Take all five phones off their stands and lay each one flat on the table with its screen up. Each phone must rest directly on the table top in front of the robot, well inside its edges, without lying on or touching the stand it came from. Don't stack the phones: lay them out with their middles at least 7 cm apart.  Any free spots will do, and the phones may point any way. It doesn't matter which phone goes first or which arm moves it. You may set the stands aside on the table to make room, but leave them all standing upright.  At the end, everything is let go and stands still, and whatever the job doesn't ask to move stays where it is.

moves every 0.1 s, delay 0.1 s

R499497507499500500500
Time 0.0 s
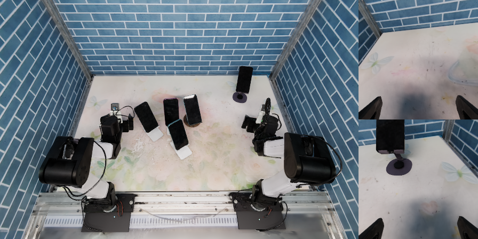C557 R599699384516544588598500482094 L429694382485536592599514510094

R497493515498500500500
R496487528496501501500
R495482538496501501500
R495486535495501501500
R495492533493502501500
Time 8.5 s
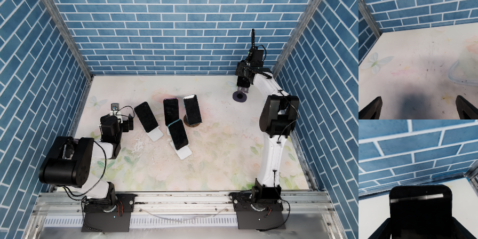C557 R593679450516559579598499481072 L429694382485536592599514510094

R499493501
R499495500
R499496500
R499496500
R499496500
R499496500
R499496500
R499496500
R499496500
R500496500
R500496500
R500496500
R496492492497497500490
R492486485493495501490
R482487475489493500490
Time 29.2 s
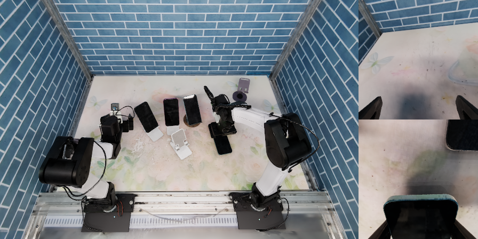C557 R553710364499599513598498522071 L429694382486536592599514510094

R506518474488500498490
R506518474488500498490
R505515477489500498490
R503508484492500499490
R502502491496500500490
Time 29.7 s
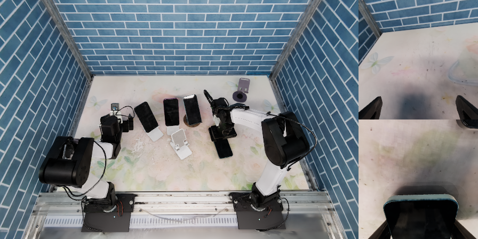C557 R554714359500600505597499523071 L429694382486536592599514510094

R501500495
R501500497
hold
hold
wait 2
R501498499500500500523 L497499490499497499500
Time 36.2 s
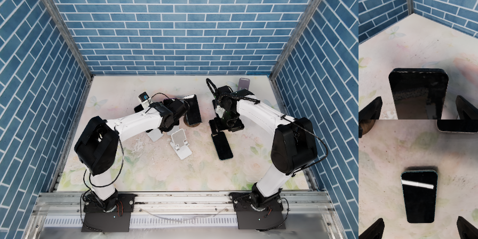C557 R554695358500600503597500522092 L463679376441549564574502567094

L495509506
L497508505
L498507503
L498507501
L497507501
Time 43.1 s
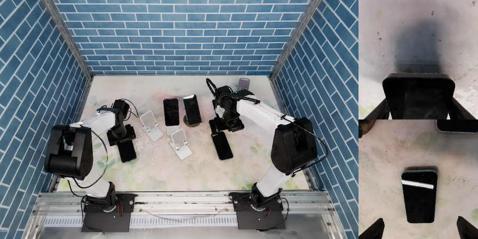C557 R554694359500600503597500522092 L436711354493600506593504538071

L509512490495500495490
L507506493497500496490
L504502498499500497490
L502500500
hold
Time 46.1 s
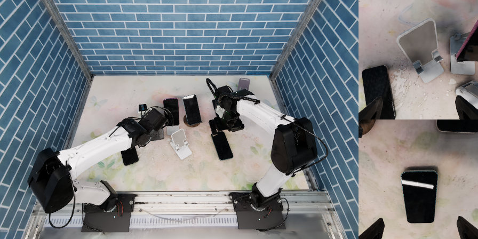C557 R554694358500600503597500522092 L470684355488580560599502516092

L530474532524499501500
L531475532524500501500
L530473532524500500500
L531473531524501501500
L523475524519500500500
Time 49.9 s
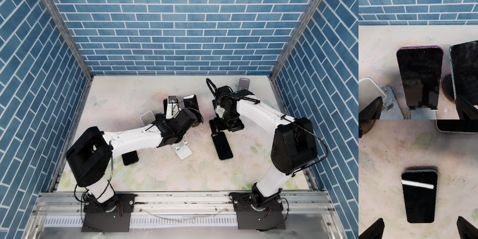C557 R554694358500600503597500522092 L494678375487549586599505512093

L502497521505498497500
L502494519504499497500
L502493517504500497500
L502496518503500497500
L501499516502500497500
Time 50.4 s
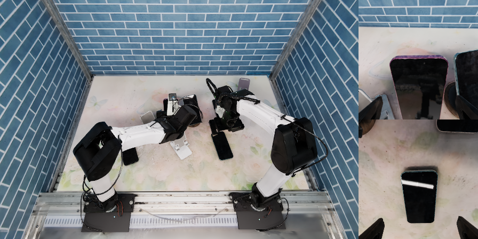C557 R554694358500600503597500522092 L494680381485547587599504515093

L503500514502501497500
L504499514502501497500
L504499514502502497500
L504498513501502497500
L504497510501502497500
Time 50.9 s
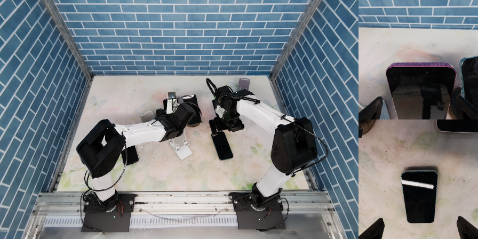C557 R554694358500600503597500522092 L493683385484547587599504515093

L505496508501502497500
L505495506501501497500
L504496506501501497500
L503496506
L503497505
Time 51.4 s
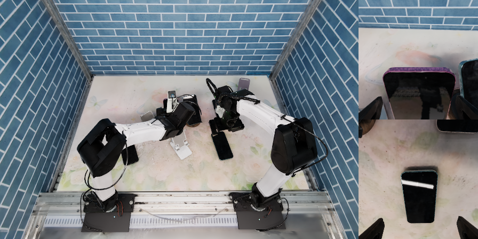C557 R554694358500600503597500522092 L494682386485547587599503515093

L503497504
L503497503
L502498502
hold
hold
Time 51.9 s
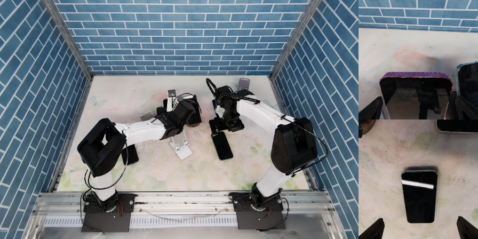C557 R554694358500600503597500522092 L494681387487547588599501514093

hold
hold
L499501500500500501460
L499501501500500501460
L499501501500500500473
L499501500500500500477
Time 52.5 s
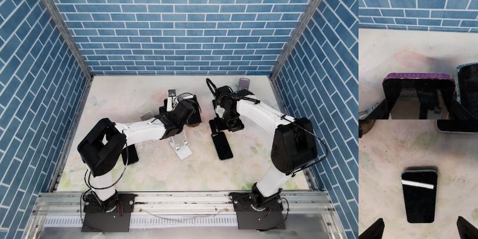C557 R554694358500600503597500522092 L494681387487546588599501514071

L499501500500500500477
L499501500500500500477
L499494502
L499488503
L499474503
L499461502
L499465500
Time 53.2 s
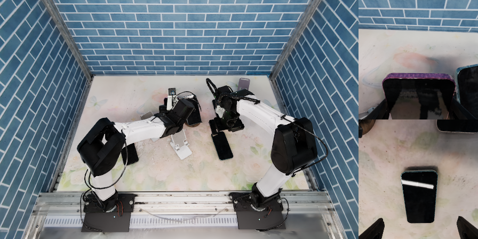C557 R554694358500600503597500522092 L495679389487548587599502514071

L497473497
L495482495
L496483496
L497481497503499498490
L497480497503499498490
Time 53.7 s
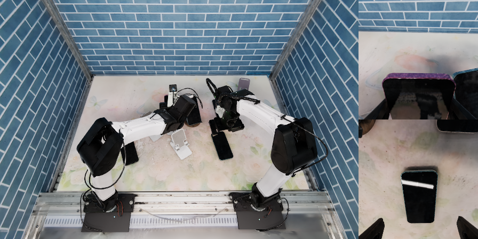C557 R554694358500600503597500522092 L495677388486549586599504513071

L498481498504499498490
L499485499503499498490
L500492500
L500498501
hold
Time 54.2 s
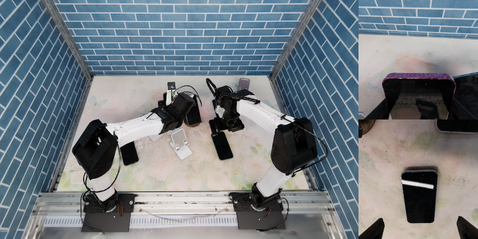C557 R554694358500600503597500522092 L494672388487547587599501514071

hold
hold
hold
hold
L500502500
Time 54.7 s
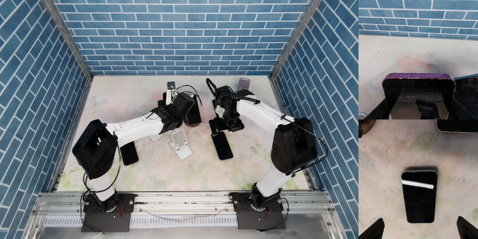C557 R554694358500600503597500522092 L494671388486546588599502515071

L500502500
L495495503495500500490
L490488507491500499490
L476475507485501498490
L460471505479501497490
L453478496477502498490
L454483487477504498490
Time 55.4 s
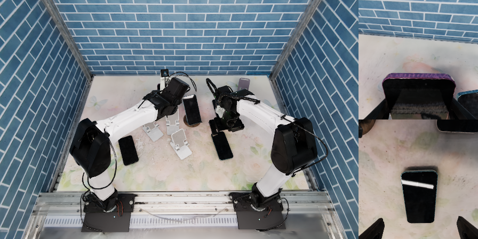C557 R554694358500600503597500522092 L483659394484557581598501519071

L460491481477505498490
L476501482481506499490
L475504484482506499490
L471505485481506498490
L464499486481506497490
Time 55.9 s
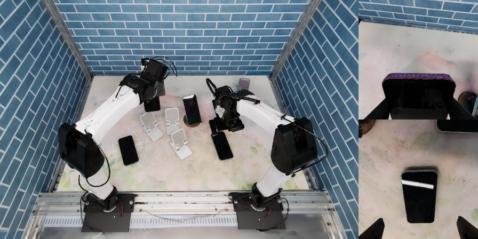C557 R554694358500600503597500522092 L470655392485571569598502519071

L472496489486505497490
L475504489486506497490
L475511488483507497490
L468513490482507496490
L475511493486505496490
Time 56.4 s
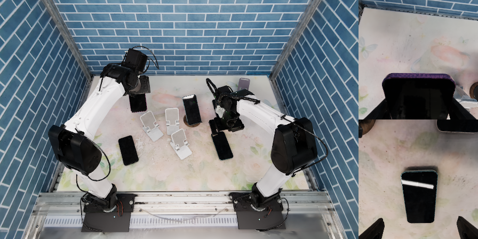C557 R554694358500600503597500522092 L452653390487582556598502520071

L479523495484506496490
L482533497481507496490
L478538500479507495490
L482530500483505496490
L486533499484505496490
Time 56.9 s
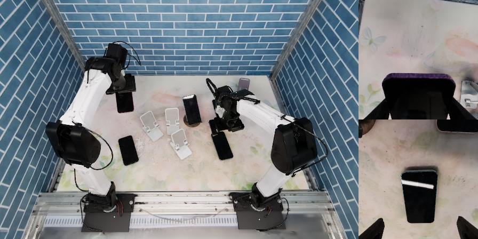C557 R554694358500600503597500522092 L440658391489589544598503520071

L489535500484506495490
L486542503482506494490
L489536501484504495490
L491539501484504494490
L495540500483504494490
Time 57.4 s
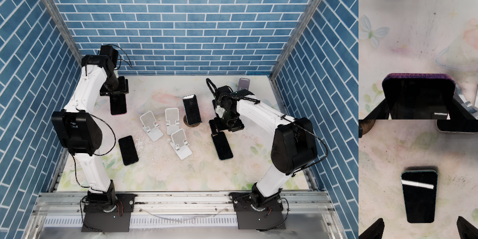C557 R554694358500600503597500522092 L430670394490595528598504519071

L494545504482504493490
L496539500484504494490
L497542497484503494490
L499542496483503494490
L499546499483503493490
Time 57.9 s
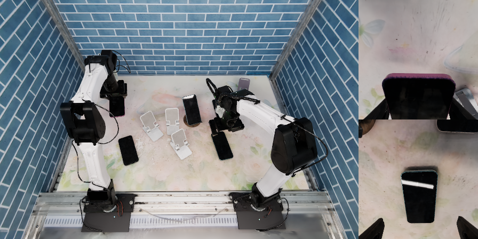C557 R554694358500600503597500522092 L427682399493599515599504517071

L500541497485502493490
L501544493487502494490
L503544493490502494490
L503546496492502494490
L503545496492501494490
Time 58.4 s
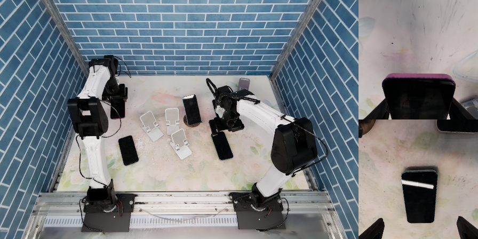C557 R554694358500600503597500522092 L425694402494600508599504516071

L503546495492501495490
L505542493493501495490
L506538492494501495490
L506536492494501495490
L506533491493501495490
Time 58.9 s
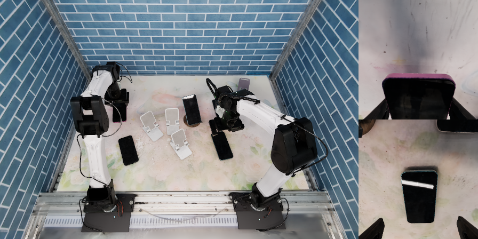C557 R554694358500600503597500522092 L424703403495600507599504516071

L506531491493501495490
L506530489493501495490
L506529487492501495490
L506529486492501495490
L505529487492501495490
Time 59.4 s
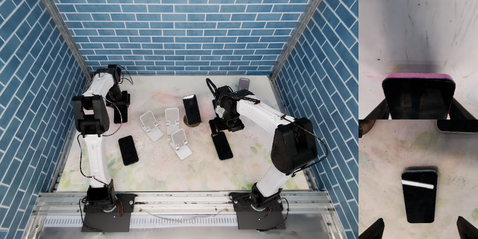C557 R554694358500600503597500522092 L424708405495600508599504516071

L506526486492501495490
L506524485492501495490
L506521484492501495490
L506520484492501495490
L505519485492501495490
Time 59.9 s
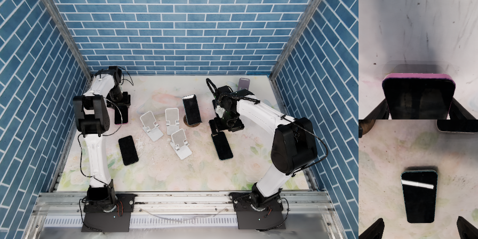C557 R554694358500600503597500522092 L424710405495600508599504516071

L505518485492501495490
L505516486493501496490
L504512489494501497490
L503505492496501498490
L502502496
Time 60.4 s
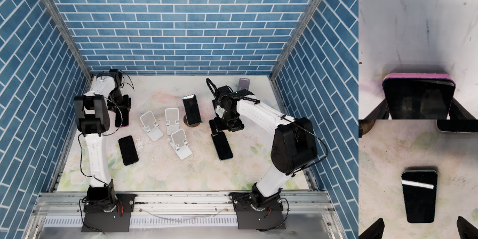C557 R554694358500600503597500522092 L424714402498600503599502515071

L501502497
L501502497
L501501497
L501501498
L500501498
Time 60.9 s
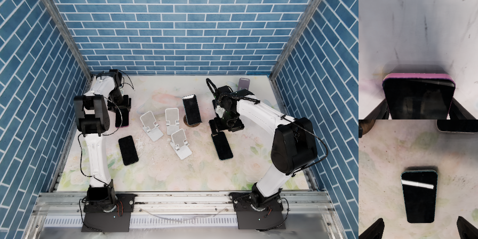C557 R554694358500600503597500522092 L425714402499600503599501515071

hold
hold
R496497504504499501500 L500500499500500500523
R492495509507498502500 L500498500500500500523
R483488519514498504500 L500497500500500500519
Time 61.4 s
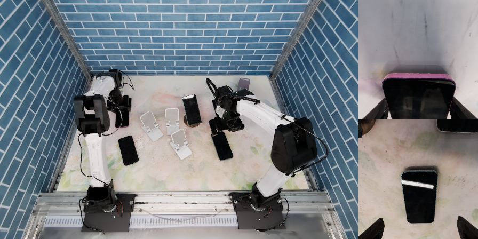C557 R554694359500600503597500522092 L425715401499600501599501515092

R475482527519497506500 L500495503
R479483523517497505500 L500495504
R477481527519498505500 L500487505
R474479530521498505500 L500480506503500500500
R477481526518499505500 L500480507504500500500
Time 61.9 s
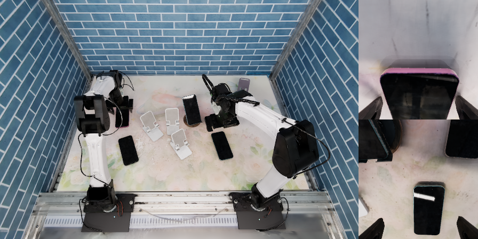C557 R546691365494598520596501527092 L425713400499600498599501515092

R474478529520499506500 L500474508504500500500
R472475533522499507500 L500470506504500500500
R476477528519499506500 L500472507504500501500
R475476528519499506500 L500465505504500501500
R475475529520499506500 L500458503
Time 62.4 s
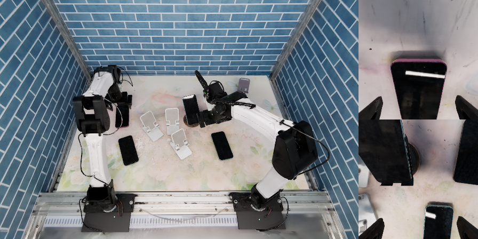C557 R538688372488593534595501531092 L425707401499600499599501515092

R474474529520499506500 L499454504503499500500
R470473531522499507500 L499466503
R471473531522499507500 L500484498
R472474530521499507500 L501497495
R480480524516500506500 L501500499
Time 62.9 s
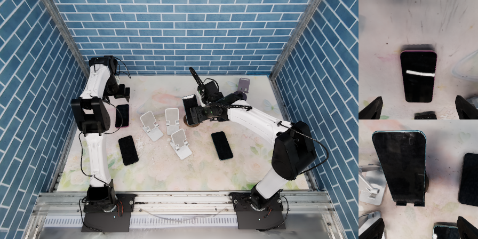C557 R528681380481583552594500535092 L425695401499600500599501515092

R483484521513500504500 L500498503
R485487519510501503500 L500496504503500500500
R484489518509500503500 L500496505503500500500
R484489518508500503500 L500496505503500500500
R485489517508500503500 L500496504503500500500
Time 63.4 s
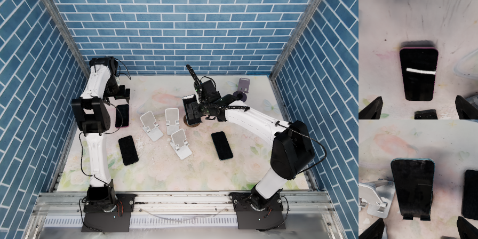C557 R524679383478578558594500535092 L425695401499600499599501515092

R486488516508500502500 L500496504503500500500
R486488516508500502500 L500496503
R486489516508500502500 L499496501
R488490514507500502500 L500496500
R490492512506500502500 L500496499
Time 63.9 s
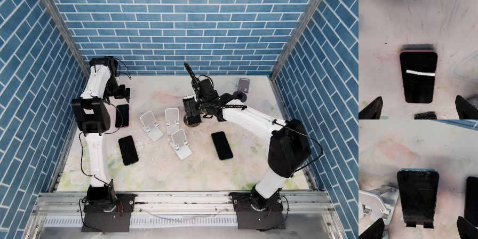C557 R521677386477576561593500535092 L425696402499600501599501515092

R492492511506500502500 L500495500
R492492510506500502500 L500495500
R493492510505500501500 L500495500
R493493509505500501500 L500495500
R494494508504500501500 L500495500
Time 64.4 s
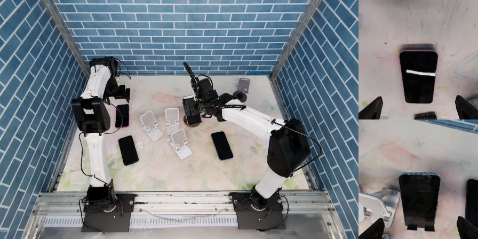C557 R520676387476575562593500535092 L425695402499600501599501515092

R496496505503500501500 L500498500
R498498503
R499498502
hold
hold
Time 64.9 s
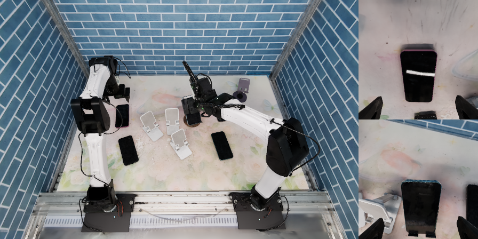C557 R519675389476572565594500535092 L425694402499600502599501515092

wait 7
R500505503500501499500
R499509507500502499500
R497515513500503499500
R495516517501504500500
R495513518501504501500
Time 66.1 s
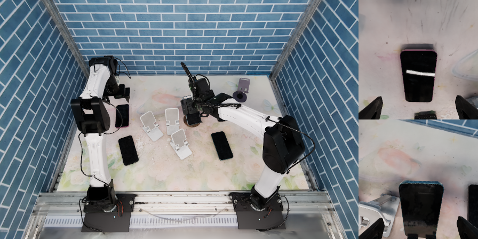C557 R518680391478574564594498535092 L425694402499600502599501515092

R498506514502503502500
R499502513502503502500
R499501512502503502500
R498504512502502502500
R499506511501502502500
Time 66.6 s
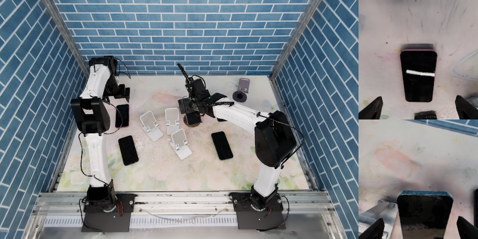C557 R515684395479574564594498534092 L425694402499600502599501515092

R500506510
R501504510
R501503511501502502500
R502502510501502502500
R502500508
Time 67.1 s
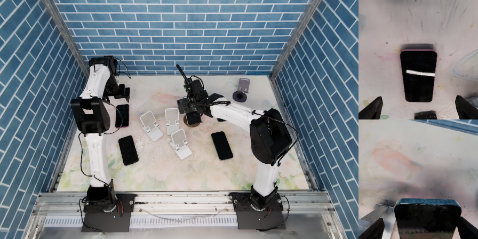C557 R514686397479574564594498534092 L425694402499600502599501515092

R502499505
R502498505
R502498505
R502499504
R502500503
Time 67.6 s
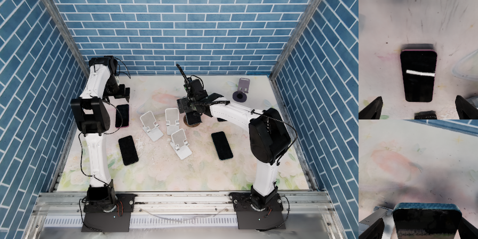C557 R515686398479573565594498533092 L425694402499600502599501515092

R501500502
hold
hold
hold
R500500499500500500460
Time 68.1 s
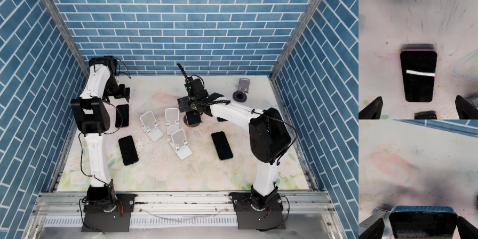C557 R515686398479573565595498532092 L425694402499600502599501515092

R500500499500500500460
R500500499500500500473
R500501499500500500476
R500501499500500500476
R500500499500500500476
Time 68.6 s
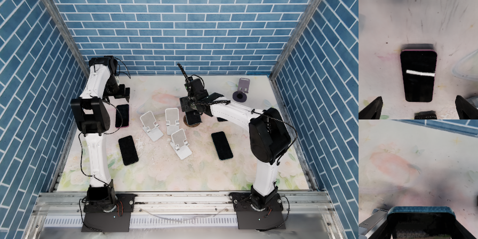C557 R515686398479573565595499532071 L425694402499600502599501515092

R499495503
R497489506
R496476510
R496464513
R498468509
R501480504
R504496498
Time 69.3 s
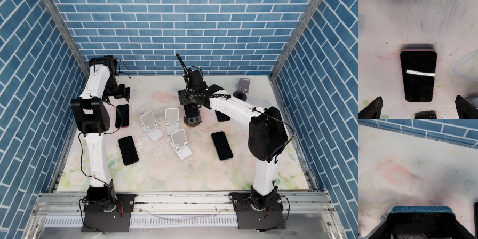C557 R512677403478571566595500532071 L425694402499600502599501515092

R504500497
R503497499
R502496500
R501495501
R501495501
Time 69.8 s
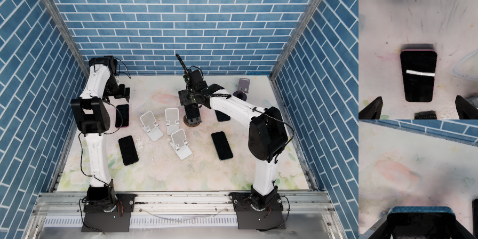C557 R513678401479574564595499532071 L425694402499600502599501515092

R500494502
R500494502
R500494502
R500496501
R499497500
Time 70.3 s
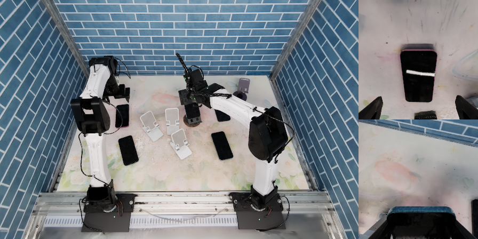C557 R514678402479573565595499532071 L425694402499600502599501515092

R499497500
R500497500
R500497500
R500498500
R500498500
R500498500
R500498500
R500498500
R500498500
R509496499497500499490
R517494497493500498490
R531494494490500497490
R541496489487499496490
R544501482485499495490
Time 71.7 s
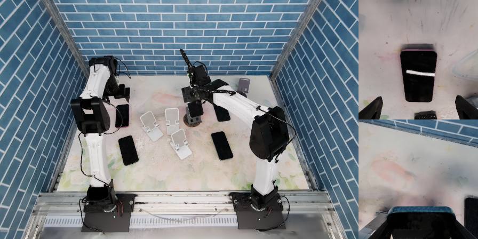C557 R519676403481576562595499531071 L425694402499600502599501515093

R543504477484498495490
R540506474484497496490
R539509473484497496490
R539514471483497496490
R540520468482497495490
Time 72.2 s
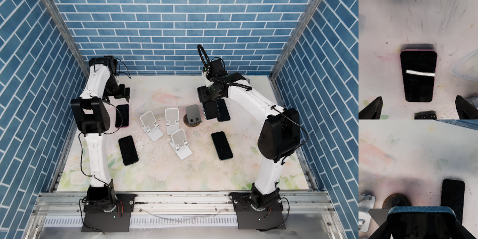C557 R537675399486585550596498529071 L425694402499600502599501515093

R539525466481497495490
R539528465480496495490
R538528465481497495490
R537527465481497496490
R537527464481497496490
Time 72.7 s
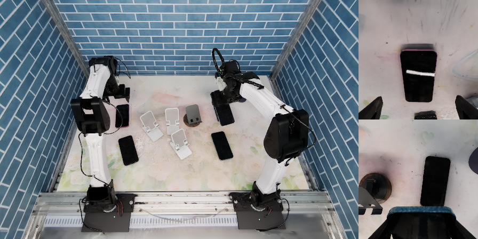C557 R555682392492594534596497529071 L425694402499600502599501515093

R537527465481497496490
R536528465480497496490
R535530465480497497490
R534533466479497497490
R534537465478497497490
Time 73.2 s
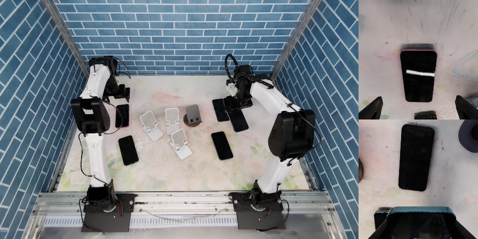C557 R569687387497597523595496530071 L425694402499600502599501515093

R531543467479497498490
R529550467481497498490
R526551468482497499490
R517541475486497500490
R510536481489497500490
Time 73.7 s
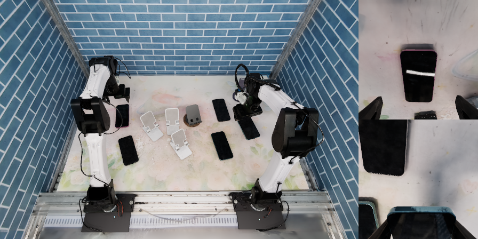C557 R583698381500599510595497530071 L425694402499600502599501515093

R505535483491497501490
R503537481490498501490
R504536481490499501490
R503533482490499501490
R502529481490499501490
